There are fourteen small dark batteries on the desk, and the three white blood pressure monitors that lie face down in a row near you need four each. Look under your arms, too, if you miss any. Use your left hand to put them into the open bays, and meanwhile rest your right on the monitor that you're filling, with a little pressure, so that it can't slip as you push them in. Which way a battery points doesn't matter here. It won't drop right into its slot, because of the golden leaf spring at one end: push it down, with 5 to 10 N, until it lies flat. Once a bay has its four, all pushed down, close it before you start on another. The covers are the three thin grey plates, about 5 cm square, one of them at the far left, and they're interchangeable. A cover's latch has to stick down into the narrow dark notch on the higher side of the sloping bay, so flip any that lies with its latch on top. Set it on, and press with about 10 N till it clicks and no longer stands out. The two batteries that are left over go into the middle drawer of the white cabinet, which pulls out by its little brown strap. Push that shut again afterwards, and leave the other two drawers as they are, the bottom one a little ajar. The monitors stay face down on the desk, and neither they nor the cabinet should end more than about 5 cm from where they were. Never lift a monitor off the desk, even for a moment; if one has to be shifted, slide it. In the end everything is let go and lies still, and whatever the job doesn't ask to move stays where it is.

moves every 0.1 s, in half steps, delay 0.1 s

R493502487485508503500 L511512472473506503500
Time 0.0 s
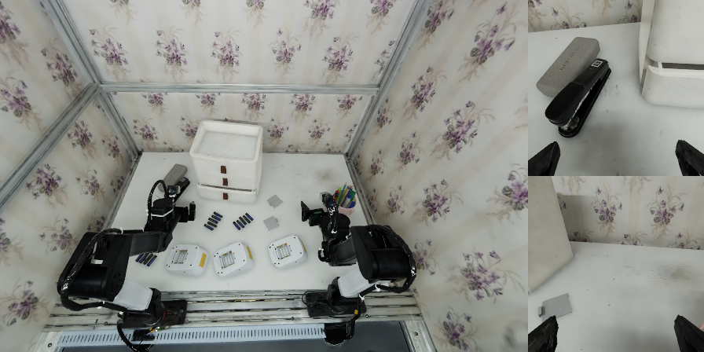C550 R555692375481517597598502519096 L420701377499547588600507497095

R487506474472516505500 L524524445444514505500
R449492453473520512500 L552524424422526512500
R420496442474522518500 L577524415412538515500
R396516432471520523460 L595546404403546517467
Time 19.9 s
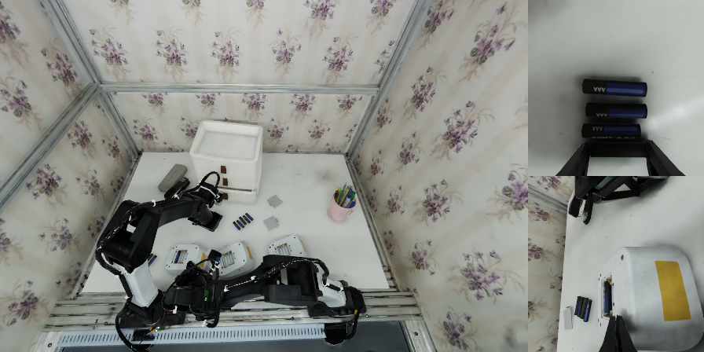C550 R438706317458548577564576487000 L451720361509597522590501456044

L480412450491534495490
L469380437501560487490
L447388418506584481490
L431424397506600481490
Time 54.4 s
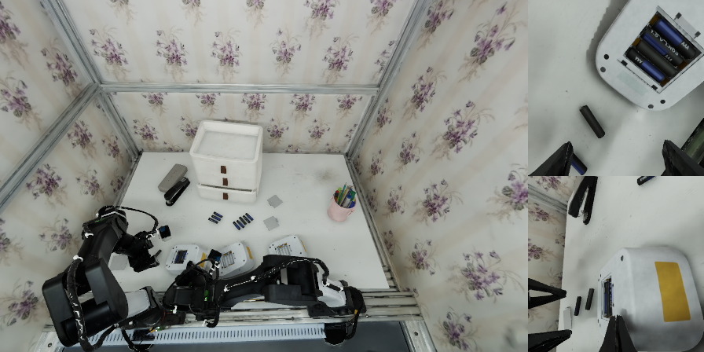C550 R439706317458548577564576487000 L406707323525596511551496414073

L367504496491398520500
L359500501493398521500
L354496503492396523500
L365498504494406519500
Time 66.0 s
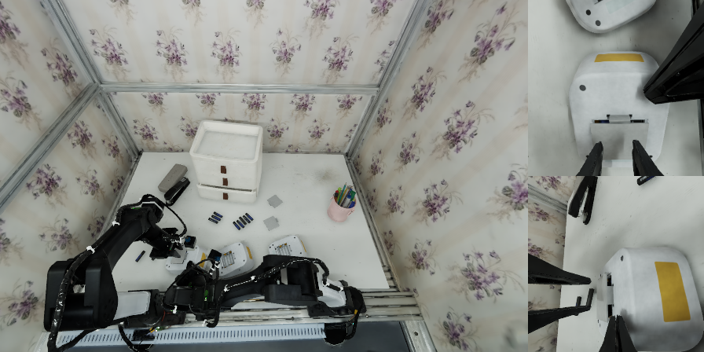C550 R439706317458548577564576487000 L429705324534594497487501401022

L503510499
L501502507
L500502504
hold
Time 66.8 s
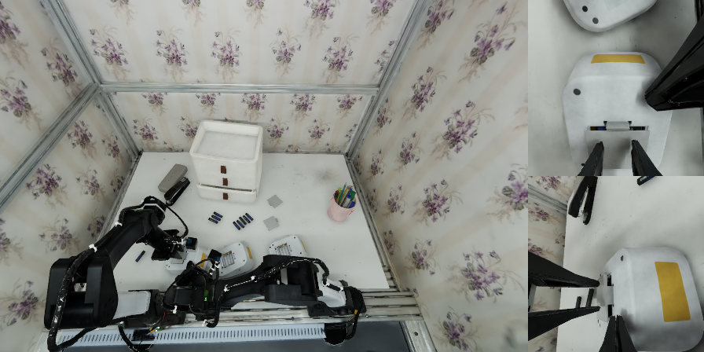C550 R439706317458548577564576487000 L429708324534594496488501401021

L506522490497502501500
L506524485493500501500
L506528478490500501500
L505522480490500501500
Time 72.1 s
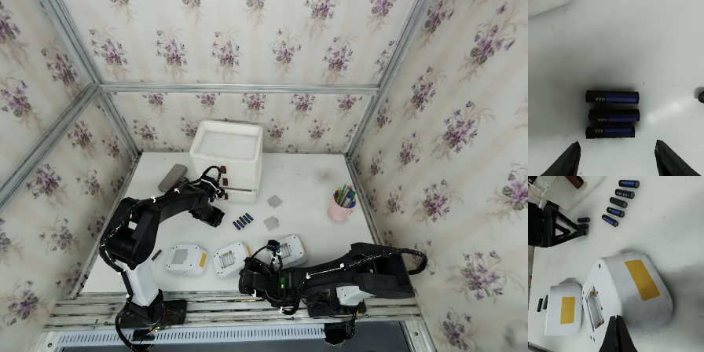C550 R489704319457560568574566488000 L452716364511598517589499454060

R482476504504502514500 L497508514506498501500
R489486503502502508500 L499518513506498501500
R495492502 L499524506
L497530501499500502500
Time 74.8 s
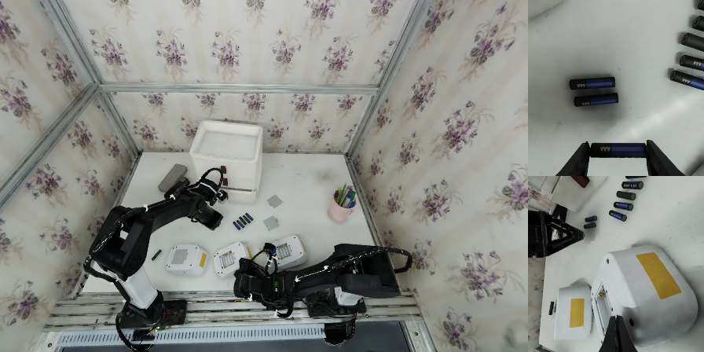C550 R484706319455555570568572487000 L455711356515596522581500442044

R507514499 L546464349508572491490
R507514499 L543466354508570491490
R507512499 L541470374509564489490
R504508500 L537474390509556489490
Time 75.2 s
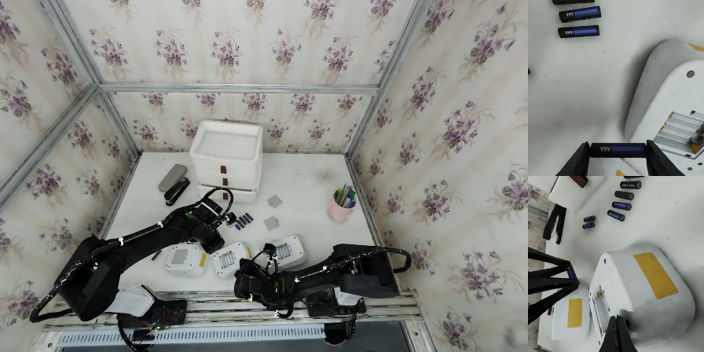C550 R484707319455555570568572487000 L462707333525595518555501417044

R504506500 L519498421503540495490
R504506500 L504516445498528499490
R504506500 L497516469497516501490
R504506500 L498504483499508497490
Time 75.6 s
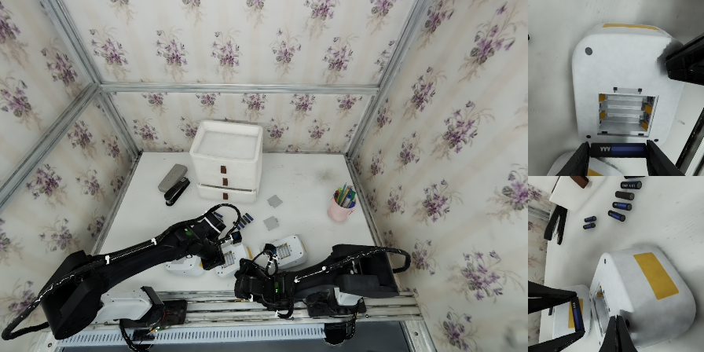C550 R484707319455554571567573487000 L465708321529595513537501407044

R504506500 L504494493501506494490
R504506500 L505494496501504494490
R504506500 L506494494501504494490
R504506500 L507492492501504494490
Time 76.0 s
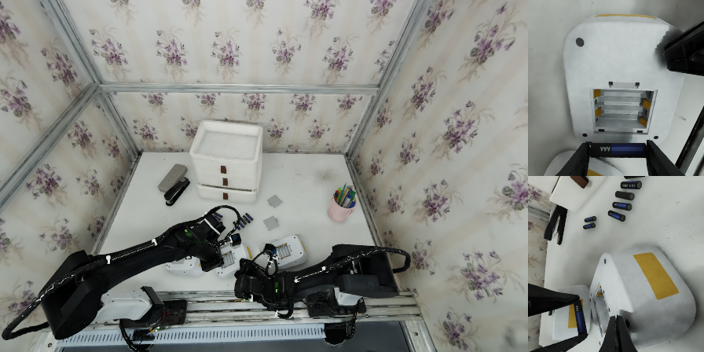C550 R484707319455554571567573487000 L465709320528595512535501406044

R504506500 L505492496501502494490
R504506500 L504490497
R503506499 L504492500
R503506499 L503496499
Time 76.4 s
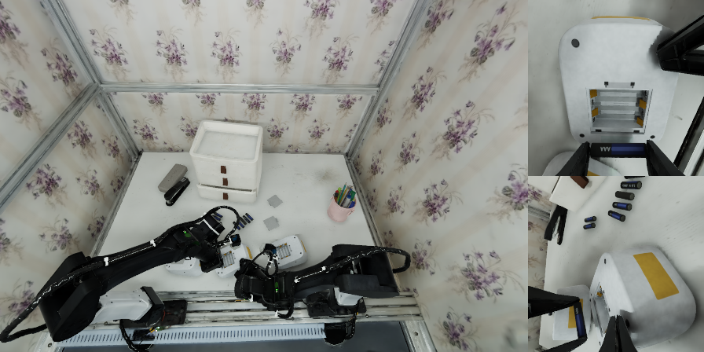C550 R484707319454554571567573487000 L465708320530595511534501406044

R503504499
R503504499
R503504499
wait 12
L509510505501502498490
L519520511502504497490
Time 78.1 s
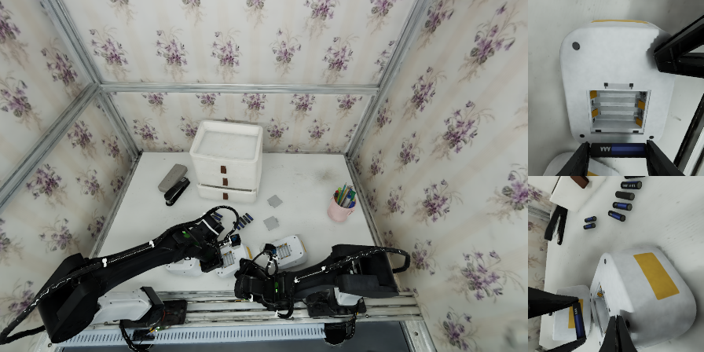C550 R484707319454554571567573487000 L465708320531594512534501406044

L517528507
L512534502497504501490
L505524498
L507514499
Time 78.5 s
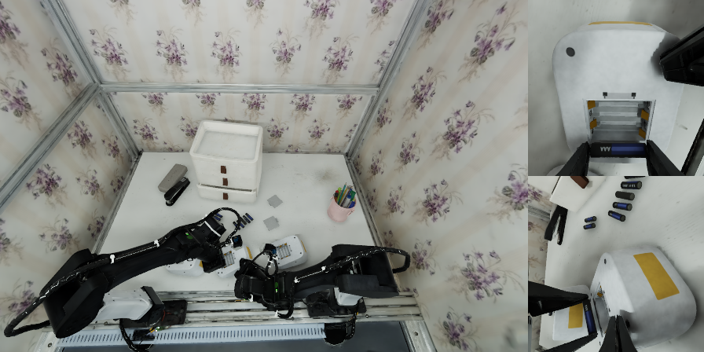C550 R484707319454554571567573487000 L467711320532594512533501406044

L504508500
L504508497
L502508497
L502508497
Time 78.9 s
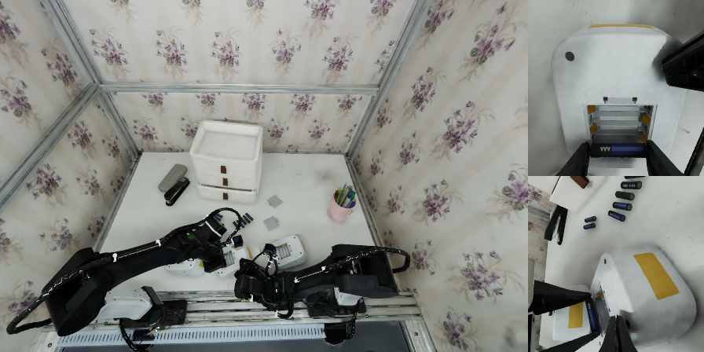C550 R484707319454554571567573487000 L467711321532594513533501406044

L499508497
L501504498
hold
hold
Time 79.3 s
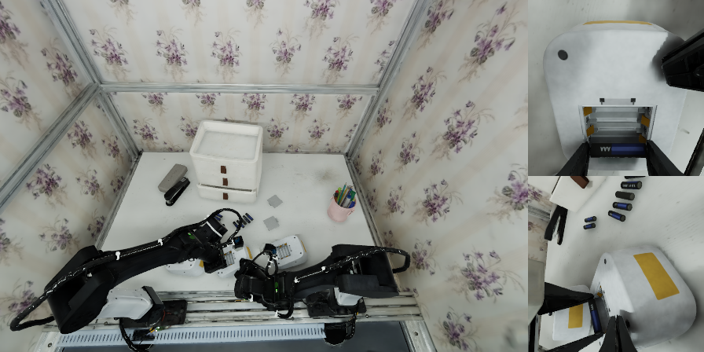C550 R484707319454554571567573487000 L467712320532594511532500405044

hold
L500500500500500500514
L500500500500500500506
hold
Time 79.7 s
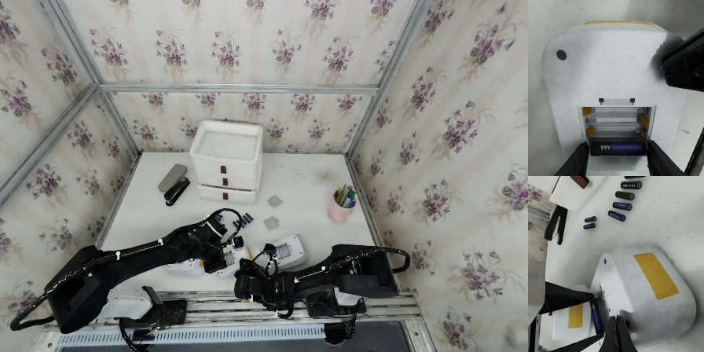C550 R484707319454554571567573487000 L467713320532594511532500405050

hold
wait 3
L494478499
L486454497501500503500
L488454498
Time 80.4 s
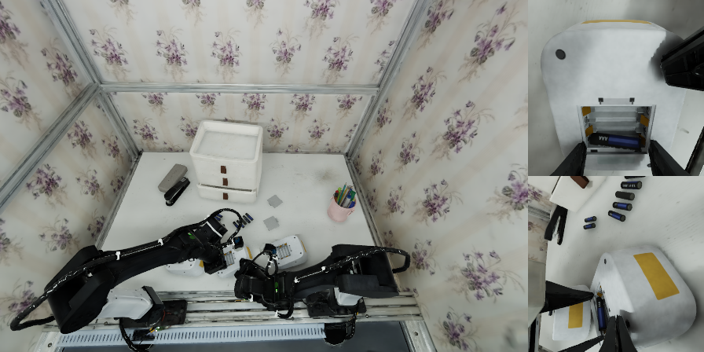C550 R484707319454554571567573487000 L467713320532594511532500405050

L495458502
L498482503503500499470
L501496503503500499470
L503506502502500501484
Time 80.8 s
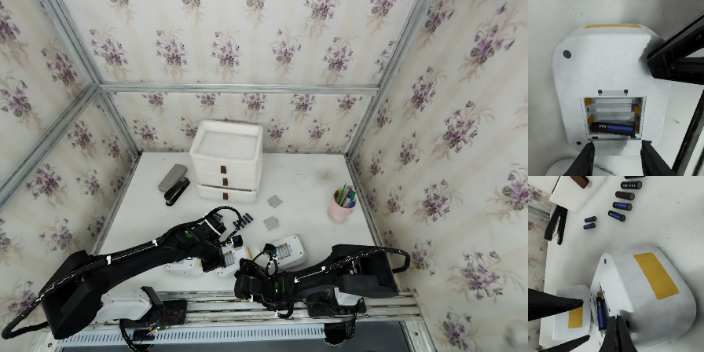C550 R484707319454554571567573487000 L467708319531594510531500405029

L504516500
L502516501
L500512500
L498504503
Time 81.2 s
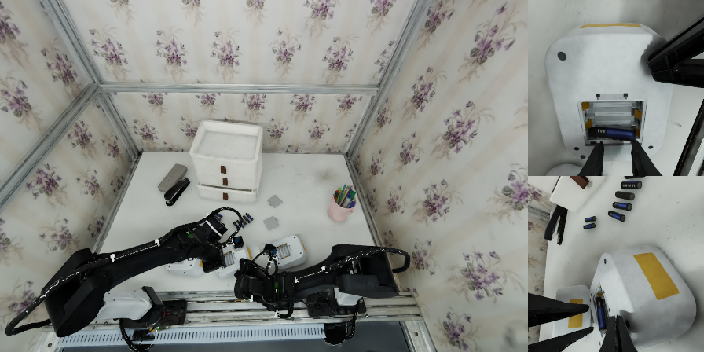C550 R484707319454554571567573487000 L467710319531594510530500405021

L498500503
L496502503
L496502503
L500506504
L503510506
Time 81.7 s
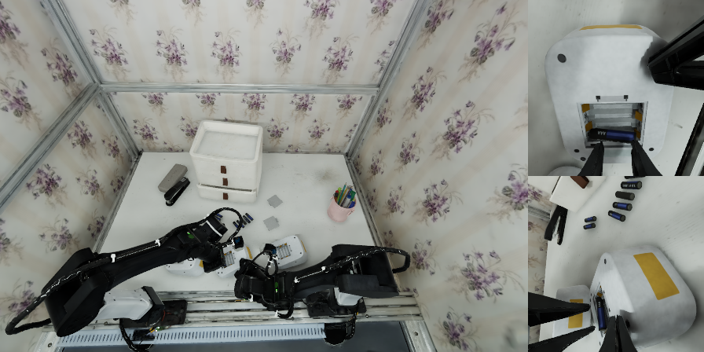C550 R484707319454554571567573487000 L467710319532594511530501405021

L503516504
L502520501
L499520497499498502500
L497524494495498504500
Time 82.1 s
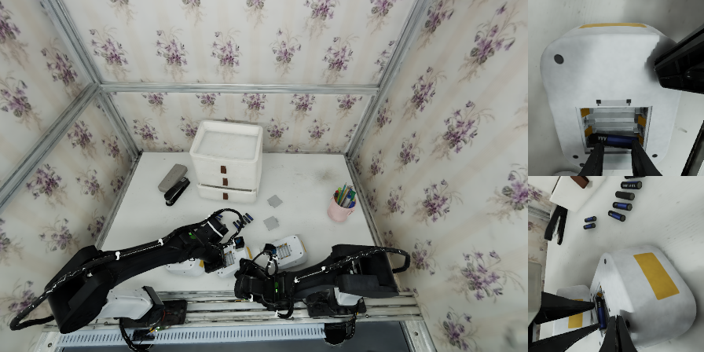C550 R484707319454554571567573487000 L468712320531594511531501405021

L497522494495498504500
L494520494
L494512494
L494512494
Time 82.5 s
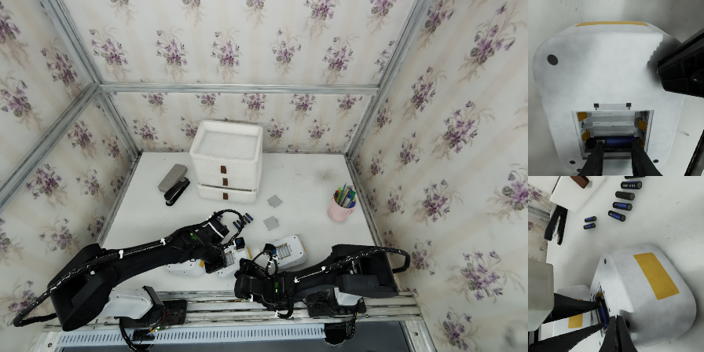C550 R484707319454554571567573487000 L468713320531595511531501405021

L494512494
L494512494
L494512494
L494512494
L492496493
L491480492
L491458509497492505500
L493438526497486505500
L512426580500474504540
L520434619499464506540
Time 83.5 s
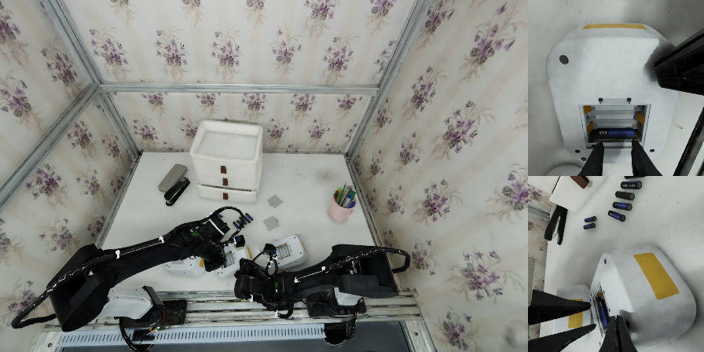C550 R484707319454554571567573487000 L468708322529595510533500406030

L525456644496456511522
L525472647494454515500
L525488635496456511500
L524502626499458506500
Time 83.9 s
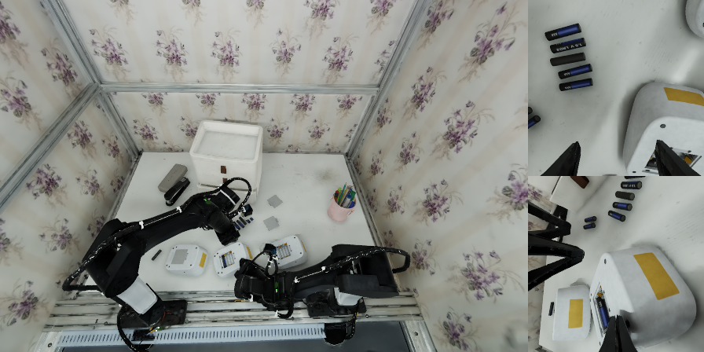C550 R484707319454554571567573487000 L475702345524596515551501414060

L514534586498468503500
L506558558498476503500
L495564525495484504500
L490556510495490504500
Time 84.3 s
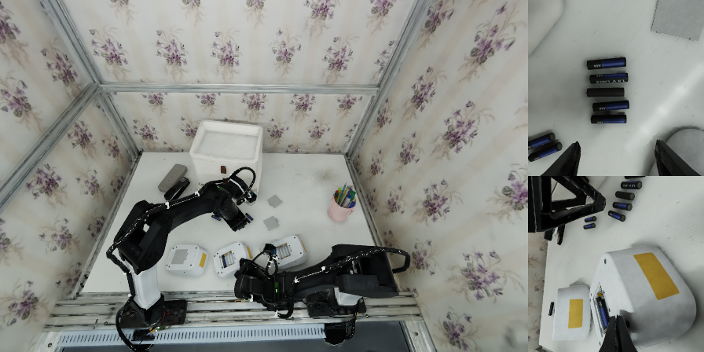C550 R484707319454554571567573487000 L479708358518597516563501422060

L488534505498494503500
L488518505
L492508509
L491506509
